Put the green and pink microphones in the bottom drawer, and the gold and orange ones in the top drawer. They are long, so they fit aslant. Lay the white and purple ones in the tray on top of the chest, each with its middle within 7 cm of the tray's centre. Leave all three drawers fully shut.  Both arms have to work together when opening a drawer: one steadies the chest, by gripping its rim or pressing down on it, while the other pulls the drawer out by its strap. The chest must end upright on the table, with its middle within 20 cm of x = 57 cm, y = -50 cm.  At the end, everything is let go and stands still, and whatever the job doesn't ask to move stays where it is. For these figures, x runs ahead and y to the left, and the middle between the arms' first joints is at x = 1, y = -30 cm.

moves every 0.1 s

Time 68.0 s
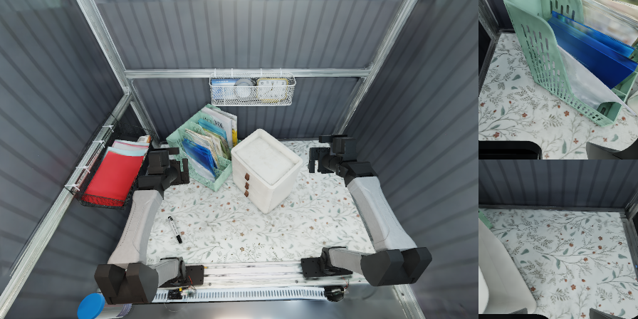C552 R580665369496564577599495509074 L431671359497569572600499505074

R503493509498497509481
R507485517497495517481
R496473529496490524494
R479471534495483528507
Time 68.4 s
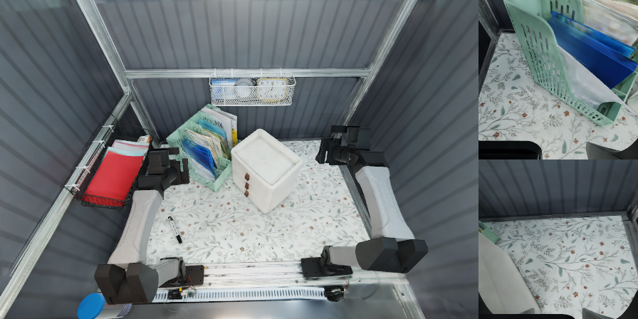C552 R584657376487563576599509510057 L431671359497569572600499505074

R456472533501479522500
R441475527507478516500
R433483518510477506500
R428490514512475499500
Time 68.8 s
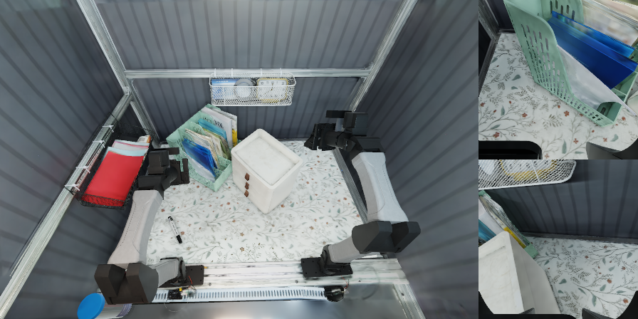C552 R567645385462550577592519534056 L431671359497569572600499505074

R430503510511472491500
R434513509511471484500
R446521518509476484500
R457523528507482486500
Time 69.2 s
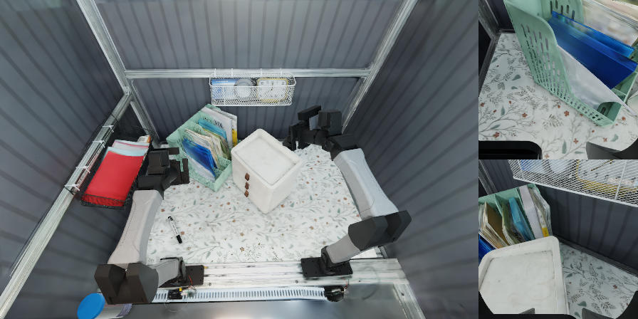C552 R545645387445545570579503561056 L431671359497569572600499505074

R477520524504491490500
R490517514501496493500
R497511506500499496500
R499507505
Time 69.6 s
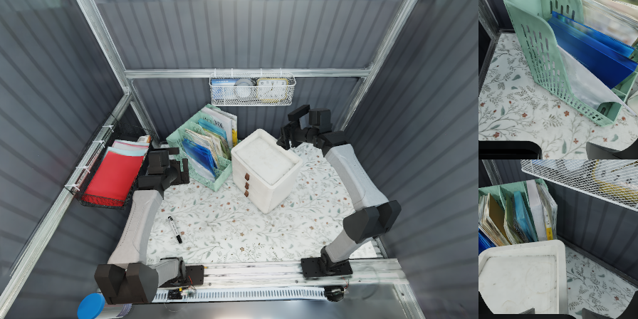C552 R541648391443546568576497565056 L431671359497569572600499505074

R498508504
R498508504
R498508504
R498507503
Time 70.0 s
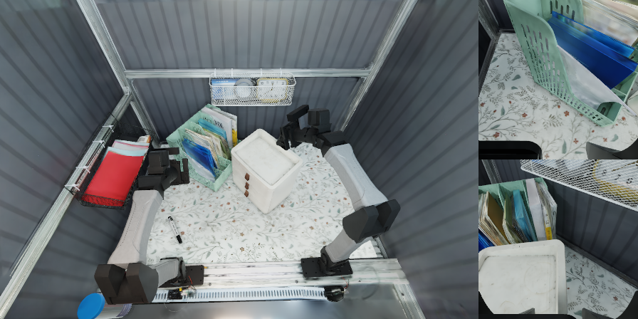C552 R541649391443547568575496566056 L431671359497569572600499505074

R499505502
R499502501
hold
hold
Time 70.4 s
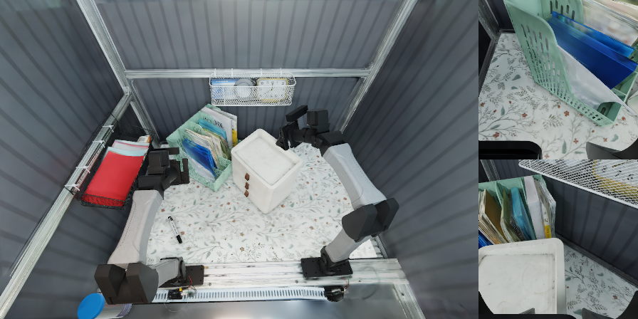C552 R540650392444548568576496565056 L431671359497569572600499505074

hold
R496509506
R492519512
R489531514
R489544513495501499500
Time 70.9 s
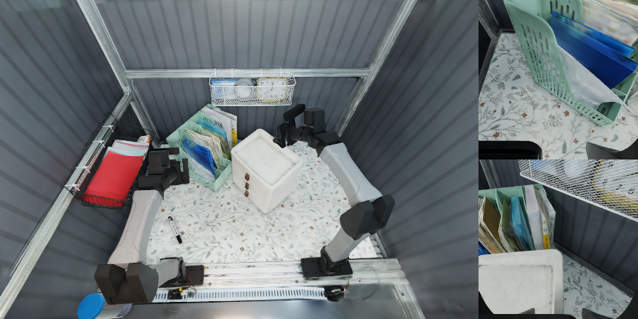C552 R537650397443543570575493566056 L431671359497569572600499505074

R492549509493502498500
R494547506492502499500
R496542503493502499500
R497538502494502500500
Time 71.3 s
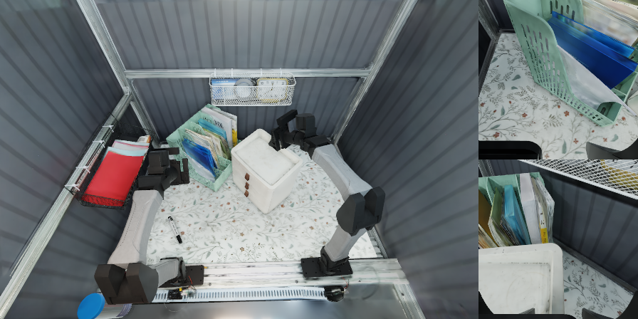C552 R534660401443544570575493566056 L431671359497569572600499505074

R499531499494502500500
R500526496493501500500
R501520495494501500460
R501517494495501500460
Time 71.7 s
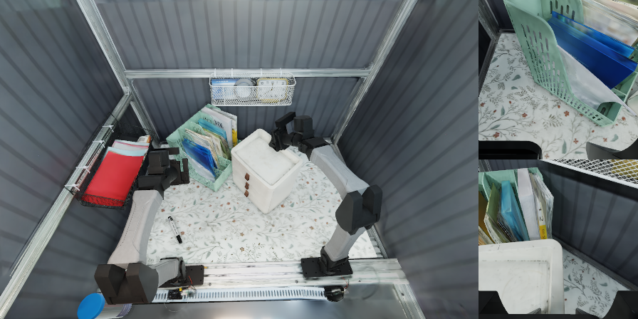C552 R534663402444545570575493565030 L431671359497569572600499505074

R501517494495501500460
R501517494495501500480
R505517496495502499488
R505517496495502499488
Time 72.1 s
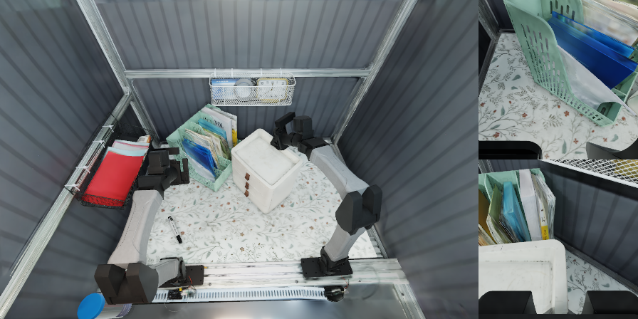C552 R533663401443544569575494566012 L431671359497569572600499505074

R505516496495502499488
R504517496495502499490
R504516496495502499490
R504516496495502499490
R505516496495502499490
R505516496495502499490
R504516496495502499490
R504516496495502499490
R504516496495502499490
R502494498495502499490
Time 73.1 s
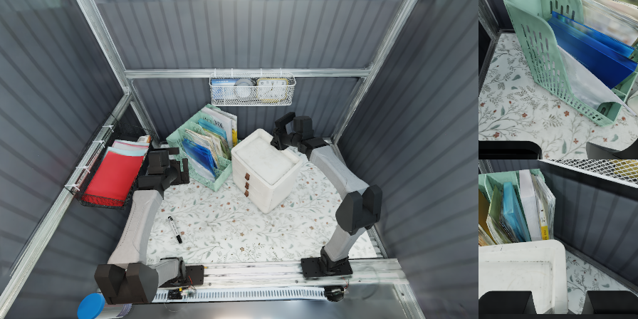C552 R533663401443545569575494566012 L431671359497569572600499505074

R500472500495502499490
R499472501497501499490
R498471504503501502490
R498471503505500503490
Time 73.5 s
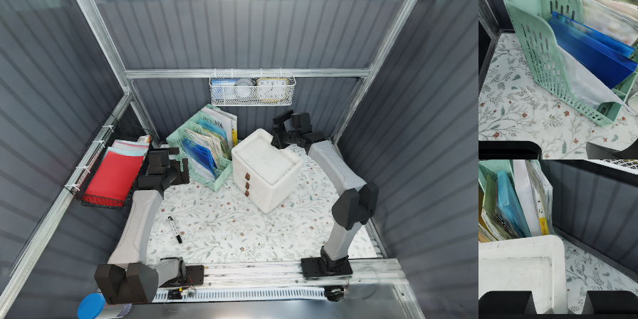C552 R534664401447553566576497565012 L431671359497569572600499505074

R498471502506500503490
R498471502506500503490
R499472502506500503490
R499472501506500503490
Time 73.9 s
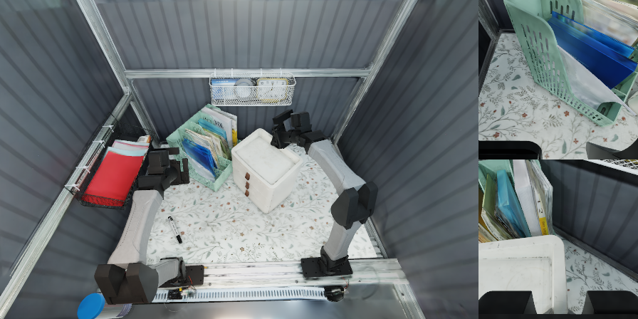C552 R534664401447554565576497565012 L431671359497569572600499505074

R499473501506500504490
R500474501506500504490
R500475501505501504490
R499477500505501504490
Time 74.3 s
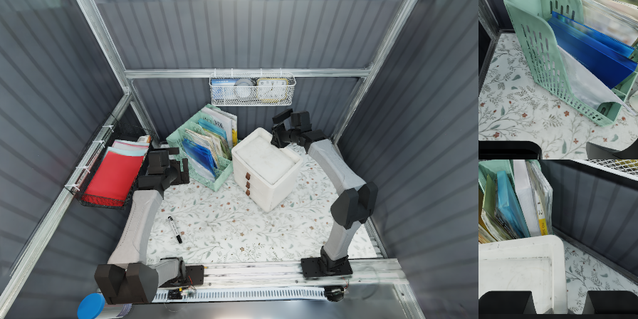C552 R534662402448553566576495564013 L431671359497569572600499505074

R498479499504500504490
R496481498503499505490
R495482497503498505490
R495483497503498505490
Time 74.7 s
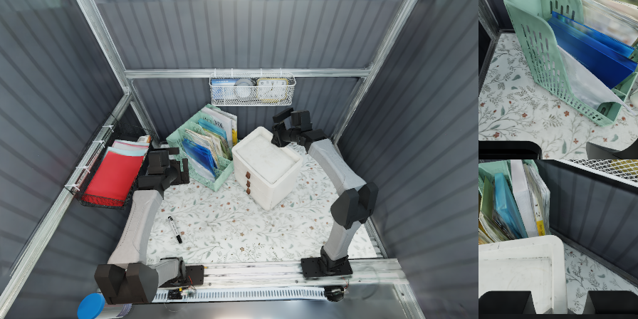C552 R534661402448553567577494564013 L431671359497569572600499505074

R495485496502498504490
R495487496502498504490
R496488496502498503490
R498490496502499502490
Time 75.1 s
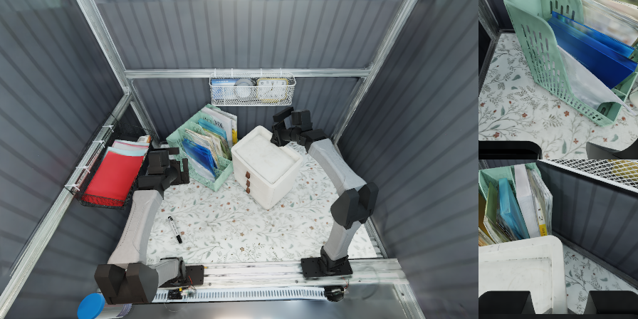C552 R533660402446551567576496565014 L431671359497569572600499505074

R499491496
R500492497
R501493497
R501495498
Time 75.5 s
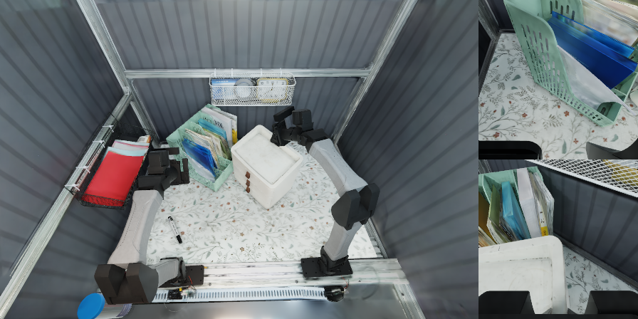C552 R533658401445550567576496565014 L431671359497569572600499505074

R501497499
hold
R502504496499497500490
R504505491499494500490
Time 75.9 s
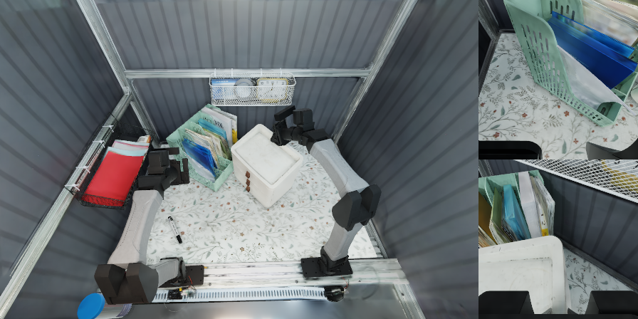C552 R533657401444549567576496565015 L431671359497569572600499505074

R505505482499488500490
R508507475499483499490
R512513466498477498490
R512520461496472497490
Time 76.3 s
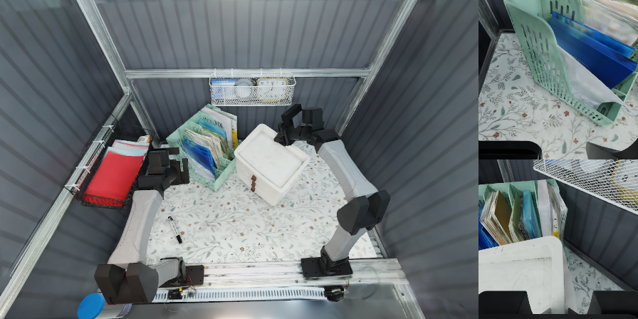C552 R536651395435545561566494575017 L431671359497569572600499505074

R511525461495468497490
R508527462495465498490
R506523469497465500490
R505516477500466502490
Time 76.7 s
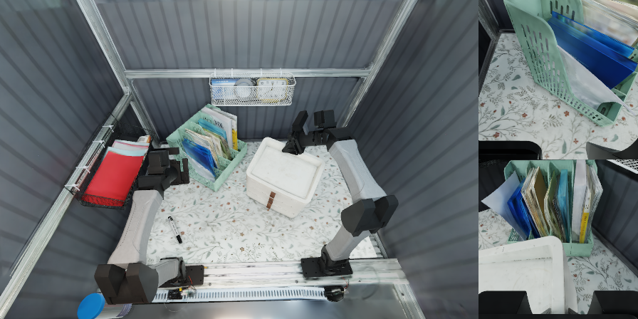C552 R543654381424552539544497590017 L431671359497569572600499505074

R499520493502474504490
R492533504501481505490
R489549505495487504490
R490560500488490503490
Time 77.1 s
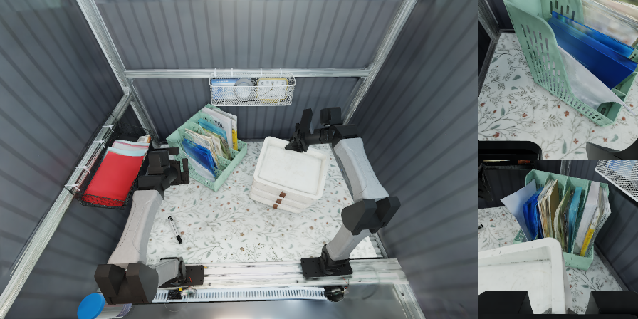C552 R544650382418545536532484593015 L431671359497569572600499505074

R492561495485492502490
R495556494485493501490
R496551495486494500490
R496547495487494500490
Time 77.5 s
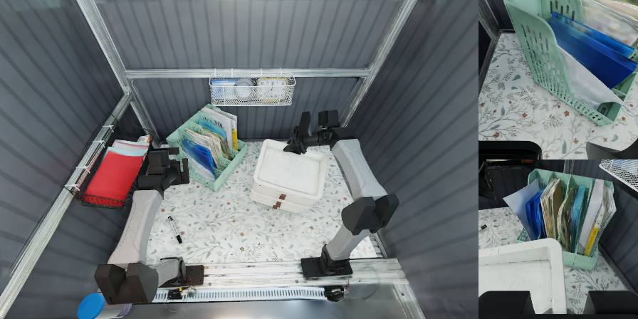C552 R543653381417544534531486594014 L431671359497569572600499505074

R496547495487494500490
R496547495487494500490
R497546495486495499490
R499545496486497499490
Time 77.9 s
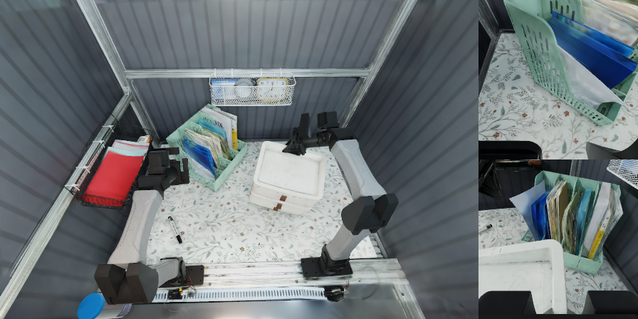C552 R542655380415543529526487596013 L431671359497569572600499505074

R501541499487499498490
R501534500488500498490
R501524501491501498490
R501514500495501499490
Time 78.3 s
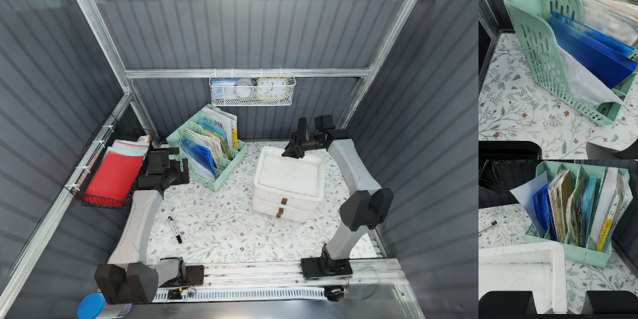C552 R542661380414545526525493596012 L431671359497569572600499505074

R502511499496501498490
R502511499496501498490
R502511500496501498490
R502510500496501498532
R502508500496501498532
R503502500498501498528
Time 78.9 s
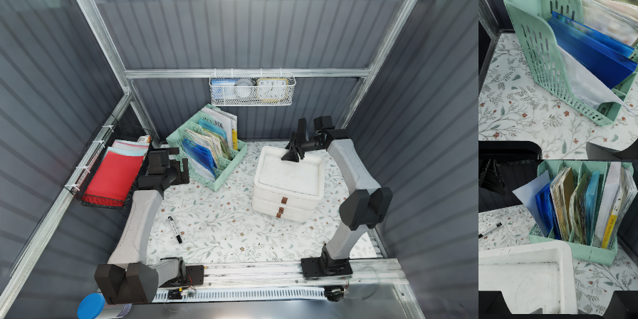C552 R542662378414545522525501597042 L431671359497569572600499505074

R505494504502501497506
R512477507506502496500
R517461505506502496500
R508455500509514496510
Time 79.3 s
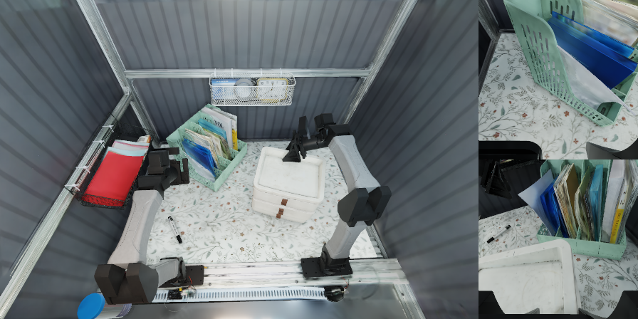C552 R543658376414546521527507596047 L431671359497569572600499505074

R499458499513527495511
R491472488508539494505
R486482480501546494500
R489492486499552495500
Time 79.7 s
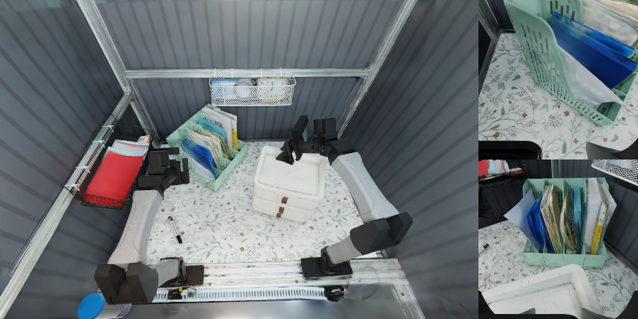C552 R534649370423544546551499586055 L431671359497569572600499505074

R495499496498557495500
R501500503500560495500
R504494505504561495500
R507488506508562495500
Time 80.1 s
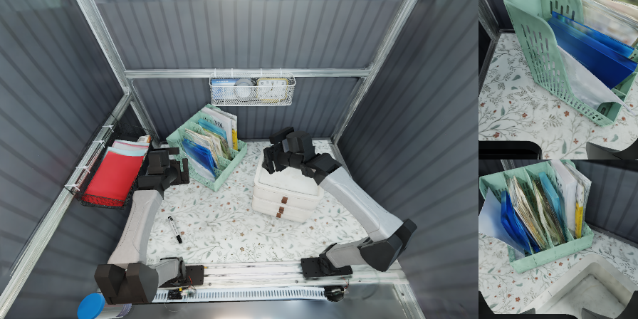C552 R523654363451554569582502557055 L431671359497569572600499505074

R509483505510563495500
R507479506511563495500
R502473508514562497500
R494472519518555500500
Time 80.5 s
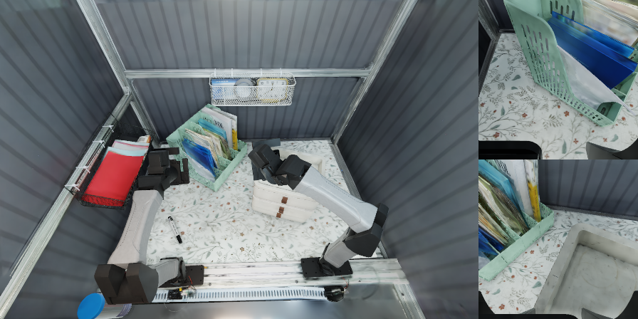C552 R520658358499562578599487511055 L431671359497569572600499505074

R484472531522547504500
R489472531522532506500
R496473524520519507500
R504471515517510504500
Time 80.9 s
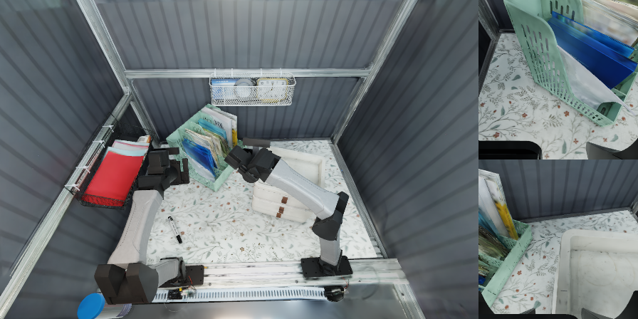C552 R516658363522555580597489480055 L431671359497569572600499505074

R506470511514506502500
R506473509512504499500
R506475508510503499500
R506480507508502498500
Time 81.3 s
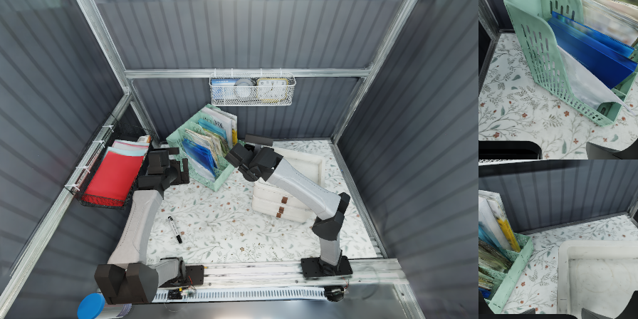C552 R516653365524550583597494476055 L431671359497569572600499505074

R505489505506501496500
R504494503504501497500
R502496502502500498500
R501498501
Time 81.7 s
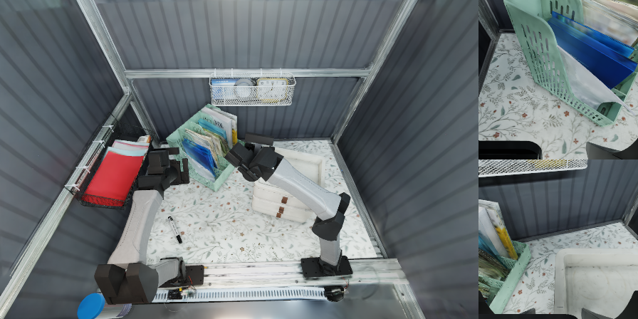C552 R517651366526546585596492474055 L431671359497569572600499505074

hold
hold
hold
R502509508
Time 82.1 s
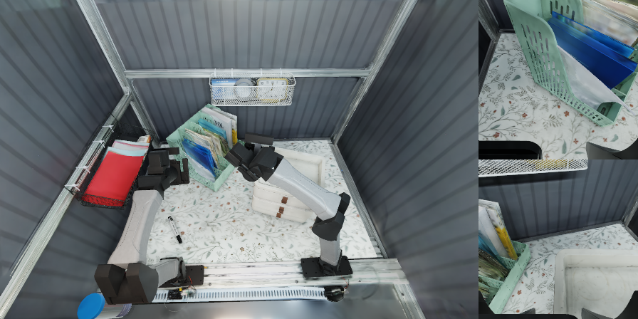C552 R517650367525545585597494475055 L431671359497569572600499505074

R505519516
R511530518497499497500
R518533518496499496500
R517528513496499497500
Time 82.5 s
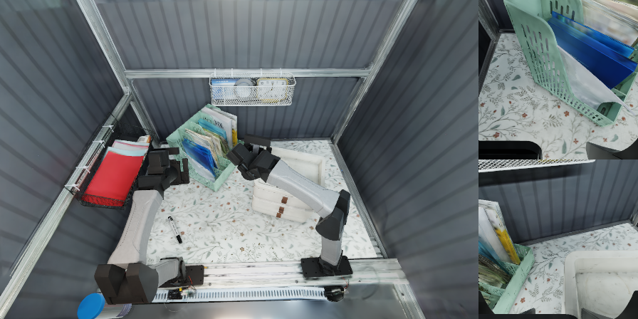C552 R516659374525544586597495474055 L431671359497569572600499505074

R515523508496498497500
R511513502497498498500
R509507498497499499500
R508502496497499500460
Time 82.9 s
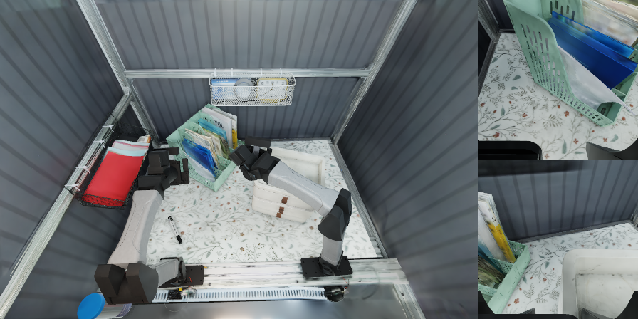C552 R518664376525544586597492476047 L431671359497569572600499505074

R508502496497499501460
R508502496498500501460
R502502498498499503481
R502502497498499501487
